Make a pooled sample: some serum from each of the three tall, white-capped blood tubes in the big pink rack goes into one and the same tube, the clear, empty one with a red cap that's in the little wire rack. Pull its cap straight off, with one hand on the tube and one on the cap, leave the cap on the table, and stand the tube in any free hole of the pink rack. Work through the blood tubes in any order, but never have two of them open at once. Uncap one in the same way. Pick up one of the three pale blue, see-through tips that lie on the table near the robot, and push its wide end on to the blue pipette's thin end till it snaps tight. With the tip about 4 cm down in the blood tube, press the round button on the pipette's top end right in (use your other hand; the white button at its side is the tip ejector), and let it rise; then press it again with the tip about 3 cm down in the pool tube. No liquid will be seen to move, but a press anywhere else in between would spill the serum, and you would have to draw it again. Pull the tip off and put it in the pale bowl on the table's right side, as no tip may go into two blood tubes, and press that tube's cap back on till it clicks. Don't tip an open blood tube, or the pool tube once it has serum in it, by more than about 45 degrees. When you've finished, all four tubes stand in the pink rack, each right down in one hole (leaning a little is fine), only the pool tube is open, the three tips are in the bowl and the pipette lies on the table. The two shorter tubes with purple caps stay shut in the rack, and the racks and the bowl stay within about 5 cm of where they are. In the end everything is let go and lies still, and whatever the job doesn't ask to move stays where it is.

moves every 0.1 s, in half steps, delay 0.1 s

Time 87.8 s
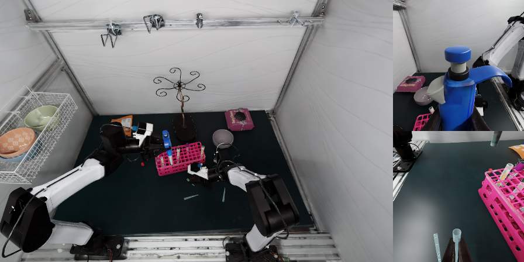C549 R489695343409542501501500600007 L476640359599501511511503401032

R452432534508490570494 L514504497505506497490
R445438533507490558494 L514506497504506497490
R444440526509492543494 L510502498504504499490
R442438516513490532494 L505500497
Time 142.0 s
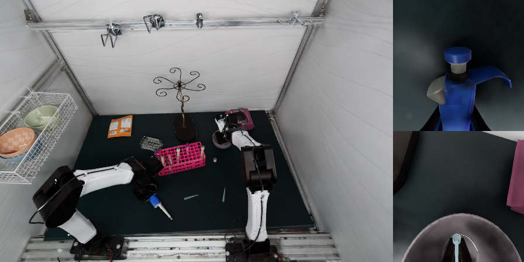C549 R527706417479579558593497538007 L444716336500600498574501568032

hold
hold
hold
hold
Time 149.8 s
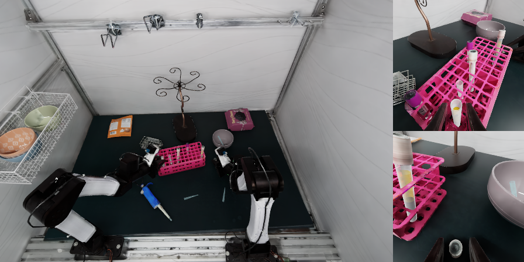C549 R518714385446538575580497559034 L457697378559538571577498436026

L500504498
L500504498
R500502500500500502466 L500504498498502500474
R500502500500500500466 L500502498498502500474
R500502498500500500486 L500502498500502500490
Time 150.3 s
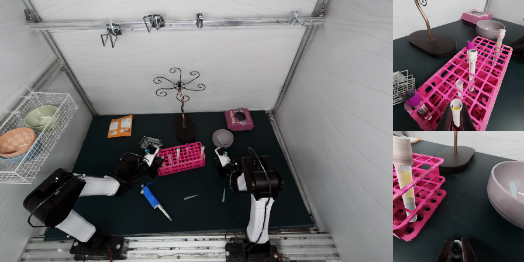C549 R518714385446538575580497559014 L457697378559538571577498436011

R500500498500498500487 L498502498498502500490
R500500498500498500487 L498502498500502500490
hold
hold
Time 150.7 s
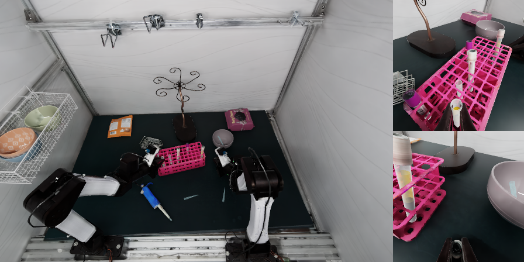C549 R518714385446538575580497559014 L457697377560538571577498436011

R500486490494500499490 L500500498
R500474480490500500490 L500496498
R500428471490500500490 L500490500
R499388465492500500490 L500486500502500500490
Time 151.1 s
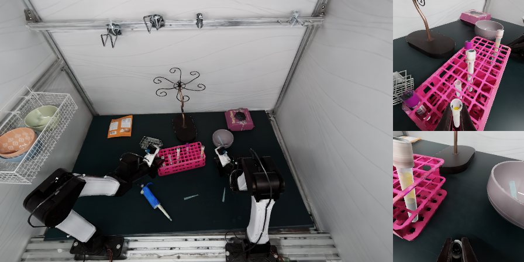C549 R518711384446539574580498559014 L457697377560538570576498436011

R497364464494498501490 L500484500506500499490
R492368461490498502490 L500482500509500496490
R462406463481490508490 L500482500511500496490
R436432464476484511490 L500484498515500495490
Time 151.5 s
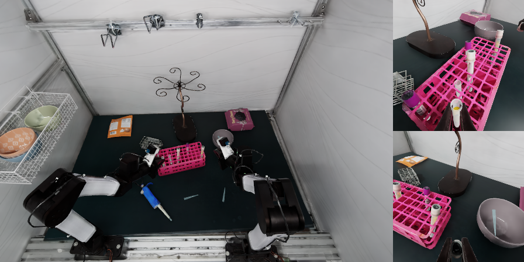C549 R518686382445534576580495560014 L457697377561537571576498436011

R394472462466474515490 L500488498513498495490
R372494462461468518490 L502492498513498495490
R358498463460466522490 L500496500510498498490
R357504469460464522490 L498498502510498498490
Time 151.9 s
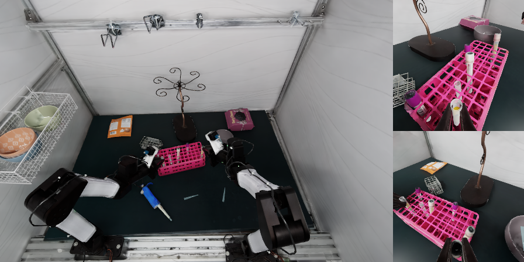C549 R501678377432538563570507571014 L457696377561532572576499435011

R362508471460466522490 L500500502508498498490
R362502475462466522490 L500504502
R377496478469470518490
R391492483475474517490
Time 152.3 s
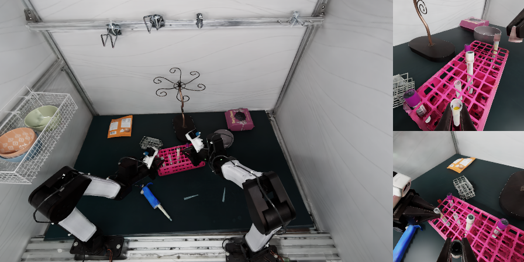C549 R478678373418539542554527580014 L457697377562530573576499435011

R419504492482484512490
R437516500487492507490
R456522503491496504490
R465518507
